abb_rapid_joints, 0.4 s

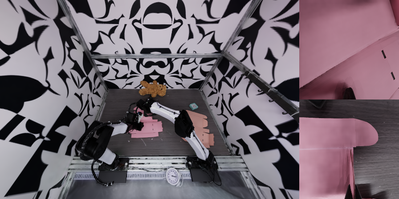R joints 51 141 126 -68 23 46, 374 41 66, 36 -16 -92, 2 -98 18, 1. L joints -23 93 32 4 23 -9, 277 119 16, 29 -54 -79, -40 -82 41, 0. Camera -48 65 802, 62 -1 -78, -1 -100 0
T_ROB_R: MoveAbsJ [50.7,140.6,125.7,-68.1,23.1,45.9], vmax, fine, tool0;
T_ROB_R: g_MoveTo 0.9;
T_ROB_L: MoveAbsJ [-22.8,92.9,32.4,3.7,22.9,-9.4], vmax, fine, tool0;
T_ROB_L: g_MoveTo 0.0;

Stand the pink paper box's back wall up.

T_ROB_R: MoveAbsJ [51.0,140.4,125.8,-69.3,21.9,45.7], vmax, fine, tool0;
T_ROB_R: g_MoveTo 0.0;
T_ROB_L: MoveAbsJ [-23.1,93.4,31.8,1.7,21.6,-9.7], vmax, fine, tool0;
